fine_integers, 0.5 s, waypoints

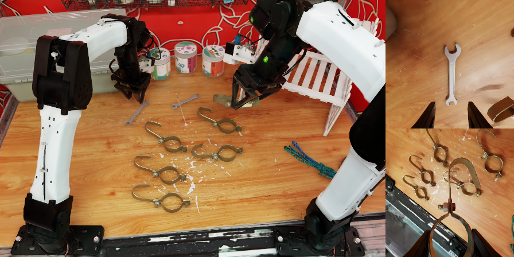R 241 -125 231, -4 38 -93, 55 -76 -34, 50. L 426 174 68, 1 1 -100, -43 -90 -1, 40. Camera -254 -4 708, 65 -1 -76, 0 -100 1
24104,-12515,23071,-26371,-8065,-1016,5046,42564,17354,6789,-30543,6940,-72,3951

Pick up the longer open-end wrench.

24099,-12517,23072,-26375,-8051,-996,856,42241,17453,5640,-30564,6883,187,4006
